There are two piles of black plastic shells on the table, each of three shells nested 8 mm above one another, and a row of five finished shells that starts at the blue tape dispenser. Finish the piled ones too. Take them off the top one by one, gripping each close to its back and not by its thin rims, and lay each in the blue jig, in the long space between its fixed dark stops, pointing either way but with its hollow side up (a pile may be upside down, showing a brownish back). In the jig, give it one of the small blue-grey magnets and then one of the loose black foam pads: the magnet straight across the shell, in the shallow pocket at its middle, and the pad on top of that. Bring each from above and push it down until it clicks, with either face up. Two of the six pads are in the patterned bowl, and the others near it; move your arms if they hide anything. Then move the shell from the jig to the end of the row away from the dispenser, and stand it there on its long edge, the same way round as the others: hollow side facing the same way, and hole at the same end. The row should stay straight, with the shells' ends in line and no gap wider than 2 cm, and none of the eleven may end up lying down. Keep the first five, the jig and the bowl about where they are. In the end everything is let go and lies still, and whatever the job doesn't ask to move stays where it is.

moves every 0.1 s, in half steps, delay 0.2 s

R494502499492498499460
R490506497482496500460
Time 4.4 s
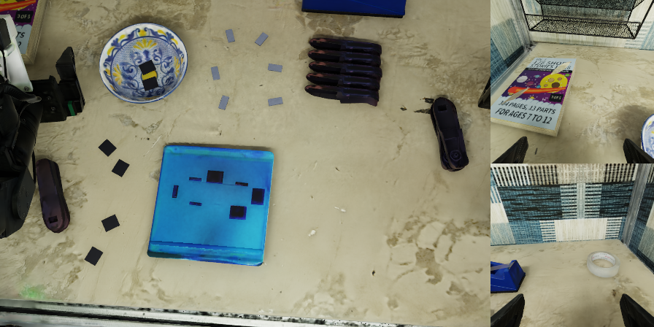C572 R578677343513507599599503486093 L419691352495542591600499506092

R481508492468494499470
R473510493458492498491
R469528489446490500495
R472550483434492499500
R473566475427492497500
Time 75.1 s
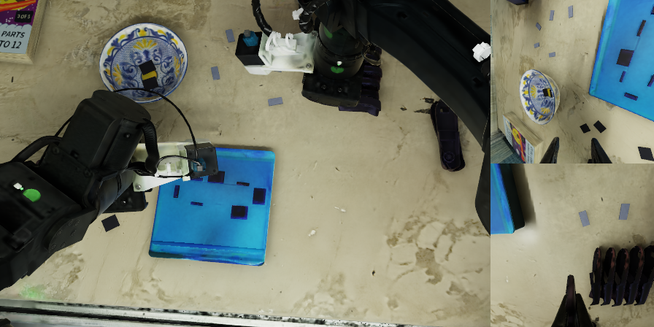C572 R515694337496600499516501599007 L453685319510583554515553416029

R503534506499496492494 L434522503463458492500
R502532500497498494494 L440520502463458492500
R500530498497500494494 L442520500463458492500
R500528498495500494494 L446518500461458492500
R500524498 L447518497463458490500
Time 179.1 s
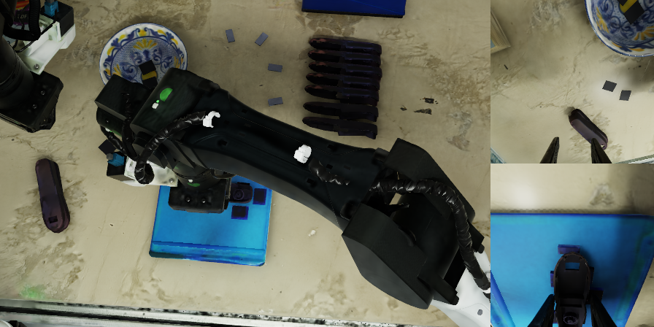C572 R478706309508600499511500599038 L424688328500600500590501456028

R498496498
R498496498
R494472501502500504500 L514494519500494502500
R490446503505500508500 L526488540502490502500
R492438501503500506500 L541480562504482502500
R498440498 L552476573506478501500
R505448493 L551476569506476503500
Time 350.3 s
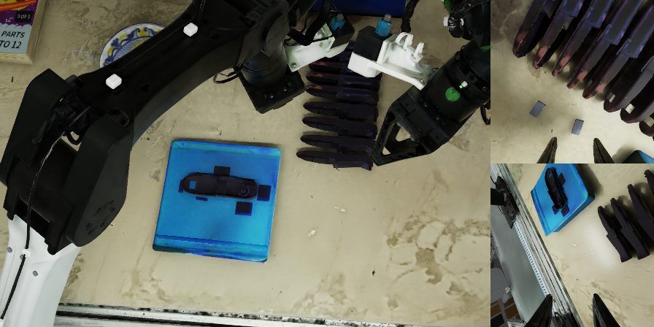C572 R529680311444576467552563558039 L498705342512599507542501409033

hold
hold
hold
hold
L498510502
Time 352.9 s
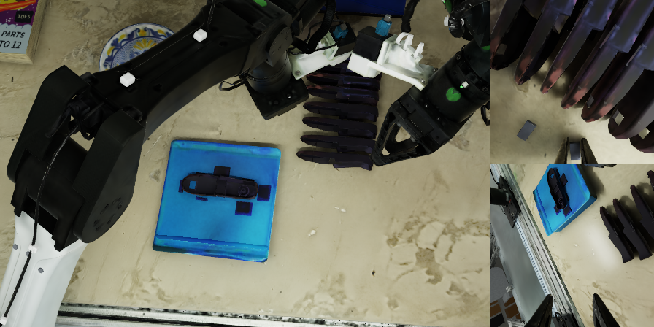C572 R528679311443576467551563558039 L500711343514599507541501409009

L494506497498500502492
L498474502500498500492
L503442506504500498492
L502420504
L505402508506500495492
L498418496506490495492
L488438483504482496492
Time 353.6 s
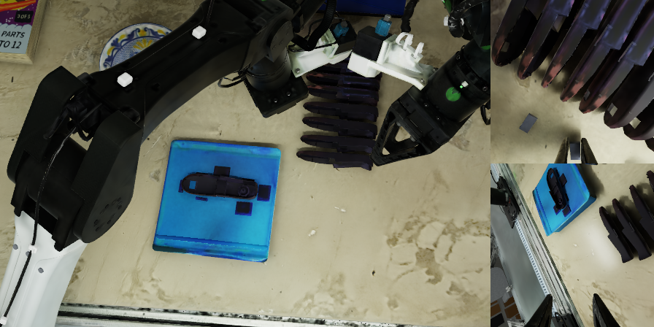C572 R528680311444576467551563558039 L500708343513599506540500409009

L476450466502468496492
L471448457502456496492
L476442458507450493492
L480440462511446491492
L483440468513444491492
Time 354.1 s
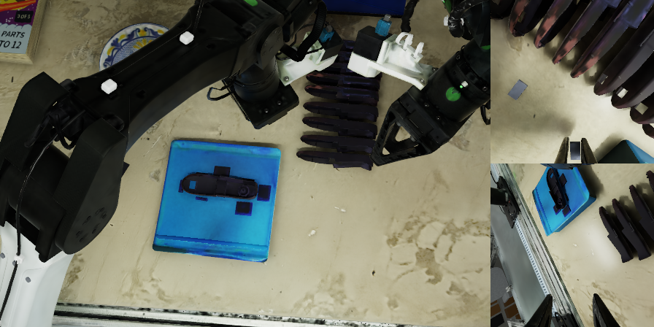C572 R528680311444576467551563558039 L494706335509600501552496415009

L483440470513442491492
L481442472515440490492
L479444470515440490492
L477444470513440491492
L479446472513440491492
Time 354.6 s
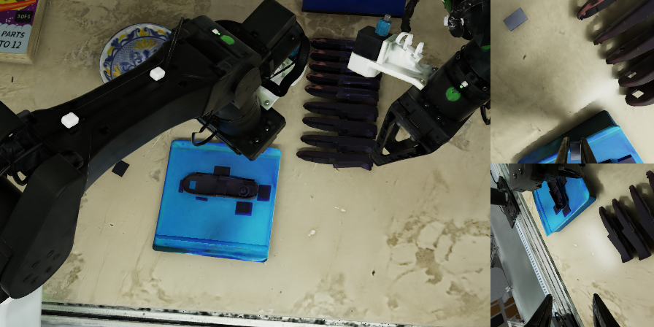C572 R528680311444576467551563558039 L489703324509600502575495434009

L477450472513440493492
L477454470513442493492
L484458484514454495492
L487460489514458495492
L487462493514462495492
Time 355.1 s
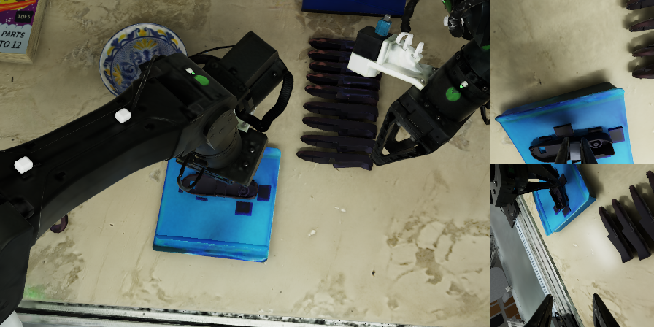C572 R528680311444576467551563558039 L483700313508600505593494463009

L483464490514466495492
L485462491514470495492
L492462501514478495492
L497472508514484495492
L499482512514488497492
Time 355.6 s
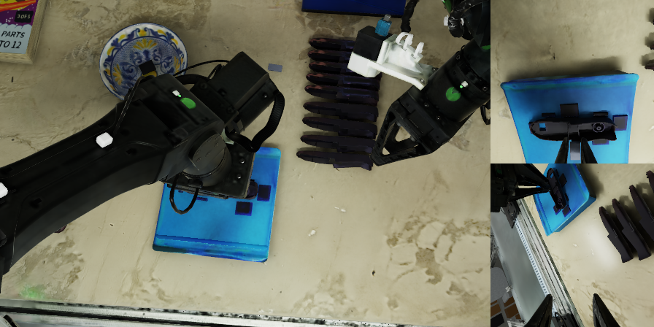C572 R528680311444576467551563558039 L480699309507600507597494478009

L499488512514492497492
L501488514514494497492
L501486514514494497492
L501480514514494497492
L501478514514496497492
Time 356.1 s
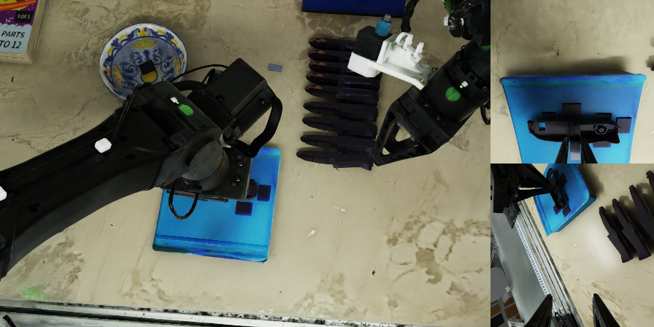C572 R528680311444576467551563558039 L480701309508599507598494482009

L501478514512496499492
L501476512512496499492
L501476512512496499492
L501476512512496497492
L501478512510498497492
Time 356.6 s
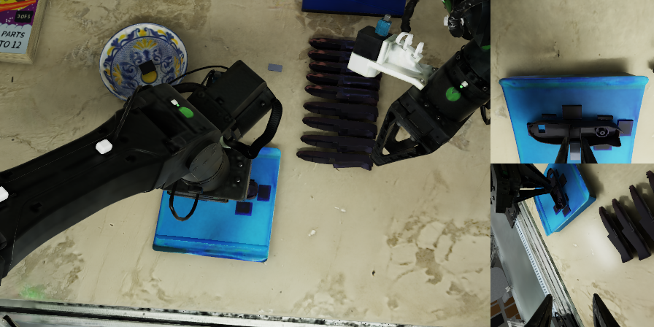C572 R528680311444576467551563558039 L480701309507599508598494483009

L501486508506498497492
L500494504
hold
hold
L502506502
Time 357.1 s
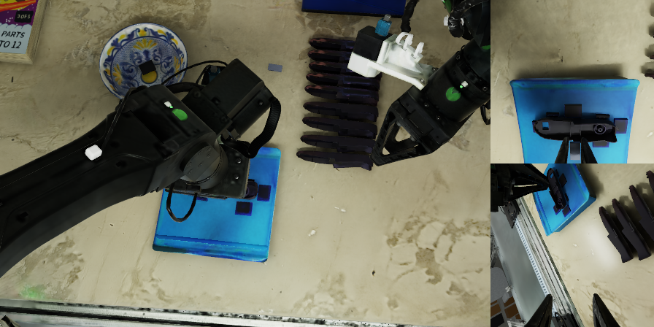C572 R528680311444576467551563558039 L480698310508599513598494484009

L502510504
L502514504
L502518504
L500522502
L498522500
L496522496
L493522495
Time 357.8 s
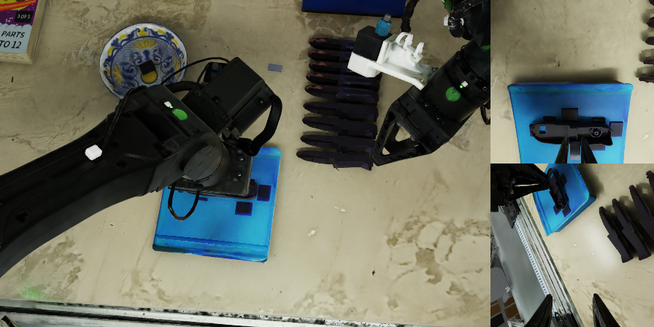C572 R528680311444576467551563558039 L481698311510598515598493484009

L493524495496502504492
L493524495496502504492
L493520495496502504492
L496514498
L498504500
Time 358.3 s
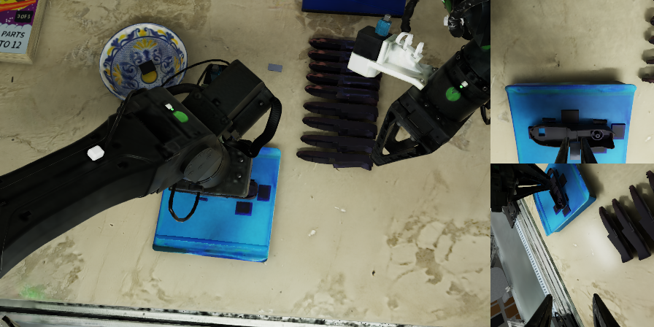C572 R528680311444576467551563558039 L481700311509599514598493484009

hold
hold
hold
L500506498
L500510500
L498514500
